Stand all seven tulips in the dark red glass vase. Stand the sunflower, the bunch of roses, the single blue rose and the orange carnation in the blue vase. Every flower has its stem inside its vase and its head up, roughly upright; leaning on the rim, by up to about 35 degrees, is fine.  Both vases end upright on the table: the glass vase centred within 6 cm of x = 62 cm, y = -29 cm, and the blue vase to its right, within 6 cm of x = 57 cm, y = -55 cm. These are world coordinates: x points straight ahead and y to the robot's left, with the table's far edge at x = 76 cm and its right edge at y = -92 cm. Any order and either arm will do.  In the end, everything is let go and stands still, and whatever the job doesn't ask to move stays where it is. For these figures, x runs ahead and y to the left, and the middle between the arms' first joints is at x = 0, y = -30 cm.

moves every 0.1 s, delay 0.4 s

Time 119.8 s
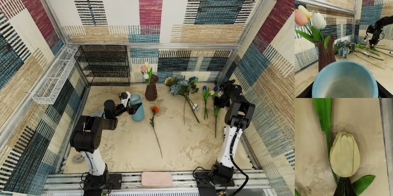C551 R634718404502599514596502473004 L485673388582501558558498418077

R502448508513500495498
R502454505512500496498
R500456502513500495498
R500455500515500495498
R499447497520500493498
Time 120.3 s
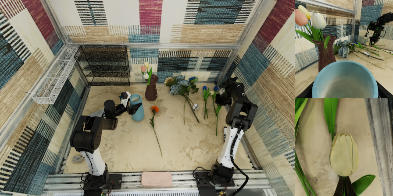C551 R634709405504598520596502473004 L485673388582501558558498418077

R499438496526500492498
R498427492532500489498
R498418491538500487498
R496413486543501486498
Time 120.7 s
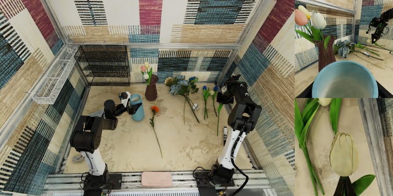C551 R633702403506597526596501474004 L485673388582501558558498418077

R495410482546501485498
R493408480546500485498
R491405482546499485498
R487403489543498487498
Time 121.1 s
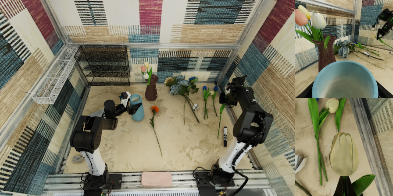C551 R630687394512588545597500474004 L485673388582501558558498418077

R481403493540497488498
R476403502534496491498
R471405507529495492498
R471403515525495494498
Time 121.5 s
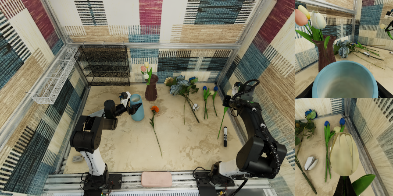C551 R626666382522565573596498473004 L485673388582501558558498418077

R471396520523495495498
R469399522520494496498
R467411522516494497498
R460427520513491498498
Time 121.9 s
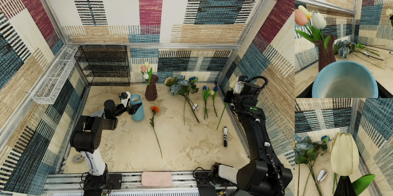C551 R618643382520542589598497479004 L485673388582501558558498418077

R455436518512488499498
R446444516512484500498
R439449515513481501498
R428456514513476501498
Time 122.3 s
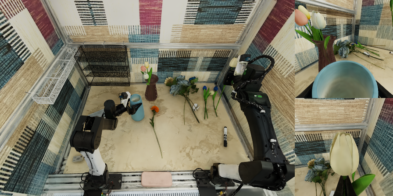C551 R606613392513524596599497488004 L485673388582501558558498418077

R421460514513472502498
R417461514514470503498
R415460513515468503498
R418459511517469504498
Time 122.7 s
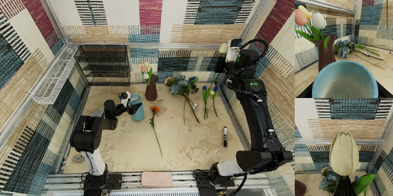C551 R588600399496516599600497504004 L485673388582501558558498418077

R421458510518469504498
R429461507518471505498
R436464505518473505498
R446471503517476506498
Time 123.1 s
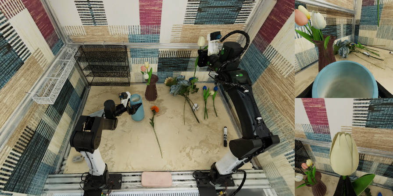C551 R562596407467511594594500534004 L485673388582501558558498418077

R452474502517478506498
R462478500516481507498
R469478498515483507498
R476477495514486507498
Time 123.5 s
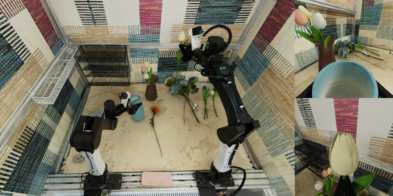C551 R540593414442503581581500558004 L485673388582501558558498418077

R480475494514488507498
R486474492514491507498
R489473491513493506498
R494473490512495505498
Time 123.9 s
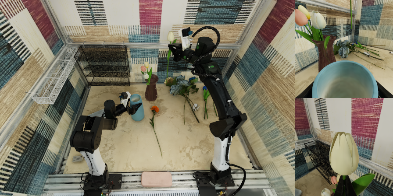C551 R528596418429497570570500571004 L485673388582501558558498418077

R496477492510497504498
R497480493508498504498
R498481493508498503498
R498482493507498503498
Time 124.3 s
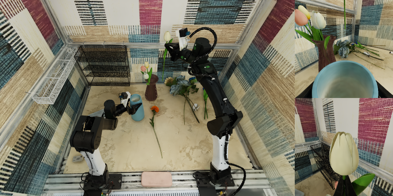C551 R524595419424491564565499576004 L485673388582501558558498418077

R498482493507498503498
R498483494507499503498
R499486495506499502498
R500490496504500501498
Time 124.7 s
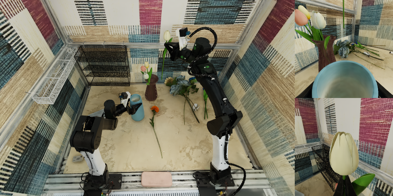C551 R524594419423490563564498577004 L485673388582501558558498418077

R501495498
R502497498
R502498499
R501499499
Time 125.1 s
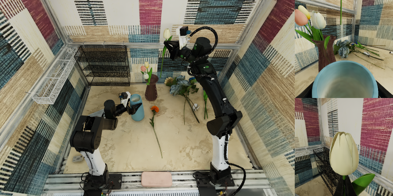C551 R523591418423485561563495578004 L485673388582501558558498418077

R501499499
R501499499
R501499498
R501499498
R501499498
R501499498
R501499498
hold
R501499498
R501498498
R501498498
hold
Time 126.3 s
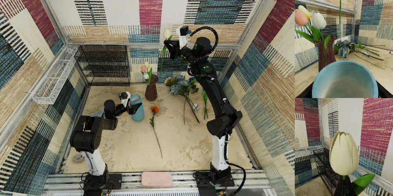C551 R523591417423484561563495578004 L485673388582501558558498418077

hold
hold
R500502501
R500502501
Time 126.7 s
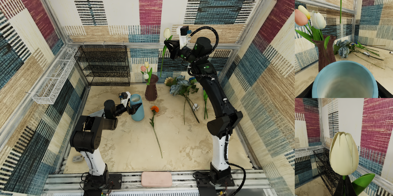C551 R523590417423484561563495578004 L485673388582501558558498418077

hold
hold
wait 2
R498500502501500501498
R496501504
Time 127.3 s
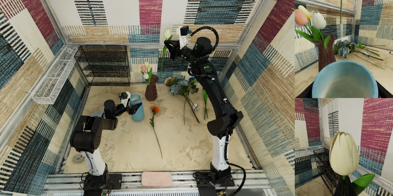C551 R523590417423484561563495578004 L485673388582501558558498418077

R491504508502500503498
R487507512503500504498
R481514518503500505498
R477524525501500505498
R475538531498501503498
R476545532496501501498
R479547529496502500498
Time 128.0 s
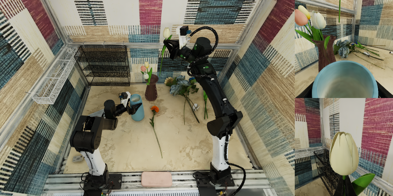C551 R522589416422481560562493578004 L485673388582501558558498418077

R481547525496502499498
R482553523497502498498
R483559523497501497498
R485565522497501496498
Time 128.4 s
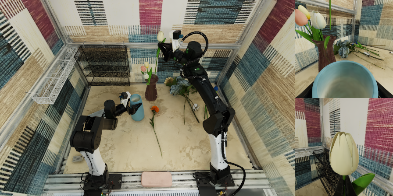C551 R515597422422481559561494579004 L485673388582501558558498418077

R488564519498501497498
R490562515499502498498
R492558512
R494549509503501500498
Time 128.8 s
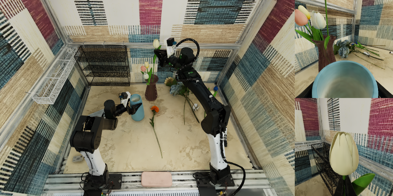C551 R511611426421486560561497579004 L485673388582501558558498418077

R495540507505501501498
R496535506506501502498
R497538506505501502498
R496541507503501500498
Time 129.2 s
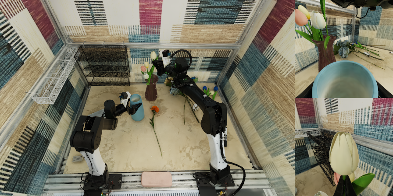C551 R508631429421494561561499579004 L485673388582501558558498418077

R494542509501501499498
R492538510499501496498
R491536511496501494498
R490530511494501492498
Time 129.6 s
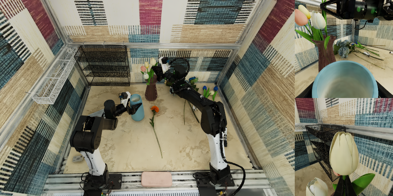C551 R508641428421493561561497579004 L485673388582501558558498418077

R489527512493501491498
R490521512493501492498
R492521510494501493498
R494523509494501495498
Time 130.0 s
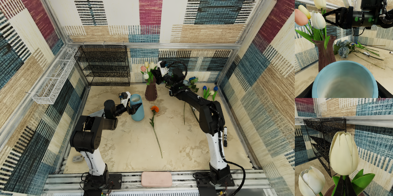C551 R507649429421496561561496579004 L485673388582501558558498418077

R496524508495501496498
R496523508496501497498
R496520508497501498498
R496516507
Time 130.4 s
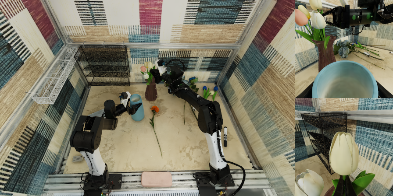C551 R505649431421503561561495579004 L485673388582501558558498418077

R497514506
R497508503
R498500501
R499496500
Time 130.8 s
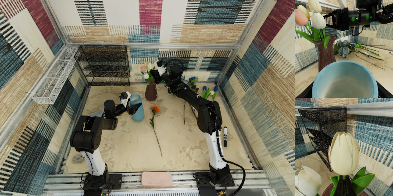C551 R505652432421506561561496579004 L485673388582501558558498418077

R500498500
hold
hold
R500499500501500500532
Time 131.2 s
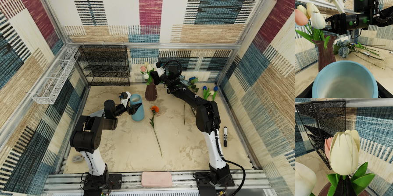C551 R504655433422508562562497579004 L485673388582501558558498418077

R500499500501500500532
R500498500501500500522
hold
hold
hold
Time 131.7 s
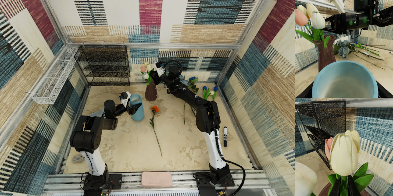C551 R504655433422508562562497579023 L485673388582501558558498418077

R504498497
R507497494
R515495487
R523491481
R533477474501501502500
R542467472502502503500
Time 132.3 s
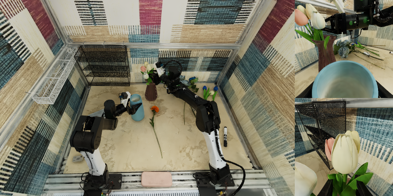C551 R504656433422508562562496579034 L485673388582501558558498418077

R551466474500506505500
R555469476498509506500
R557475483493514508500
R559482490489518509500
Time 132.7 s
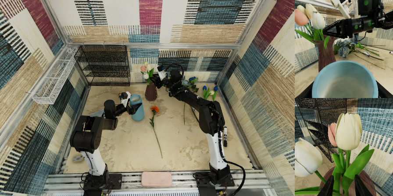C551 R509660428422512562562498578034 L485673388582501558558498418077

R561489500484524511506
R564497505479528512506
R566504508475531513505
R568509509473533513500
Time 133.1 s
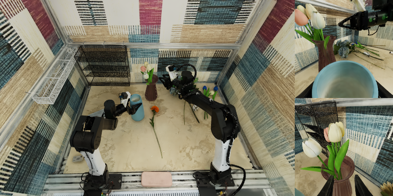C551 R525653422428512569569503572034 L485673388582501558558498418077

R569510508472535513500
R569506508473535514500
R570505506475536514505
R570512504475536513505
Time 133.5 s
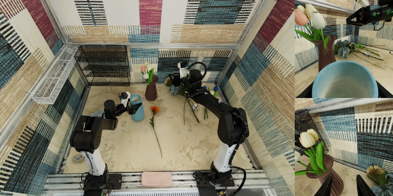C551 R543652425446518583584520550040 L485673388582501558558498418077

R571528502474537513500
R570542501472537512500
R570557498471538512500
R570561495471538512500
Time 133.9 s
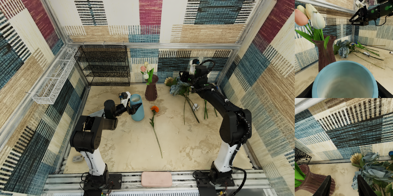C551 R562652429472533590591538514044 L485673388582501558558498418077

R570560492472538511500
R569557491474538511500
R564557490476535510500
R559559489476532510500
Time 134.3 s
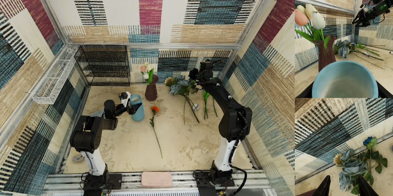C551 R581659433498550587585547475045 L485673388582501558558498418077

R548558488477527510500
R540555488479522510500
R528549486482516509500
R519543486484511508500
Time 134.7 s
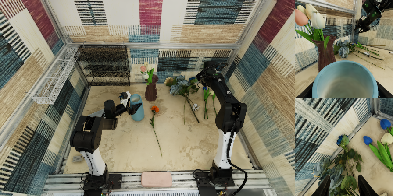C551 R600674436519567571565546439045 L485673388582501558558498418077

R511534487487507507500
R505527489490504507500
R503520487492502505500
R502514487493502504500
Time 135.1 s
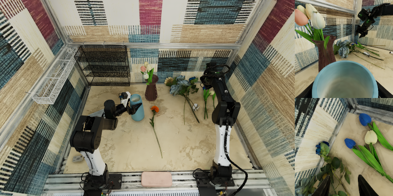C551 R612688438525579557548541422045 L485673388582501558558498418077

R503511488494502503500
R504509489495503502500
R504509489495503502500
R505508489495503502500
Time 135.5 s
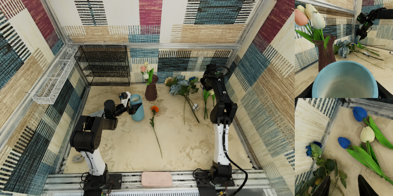C551 R613693438523582552545538419045 L485673388582501558558498418077

R504508490495502502500
R503506492496502501500
R501504495
R499503498
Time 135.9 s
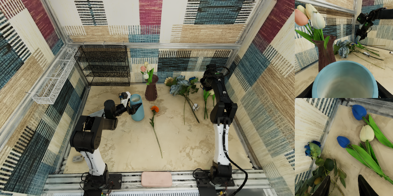C551 R613694437523583551544538419045 L485673388582501558558498418077

hold
hold
hold
hold
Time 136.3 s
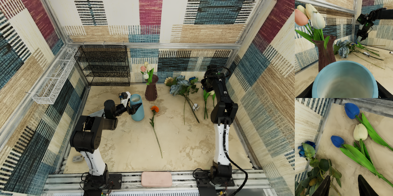C551 R614695435523585547542535416045 L485673388582501558558498418077

R502503502500498500500
R506504502501496500500
R514509505502492501491
R523510507503488501491
R530500514508484501485
R533496519510482501490
R525502517508482501491
